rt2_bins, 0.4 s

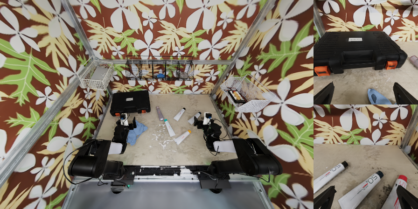R 362 -299 120, 98 0 -22, 1 -100 4, 93. L 352 287 122, 98 0 -21, 1 -100 4, 93. Camera -45 63 797, 63 0 -78, 0 -100 0

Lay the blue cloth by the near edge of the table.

0 132 155 109 123 164 130 104 118 127 125 132 149 125 0
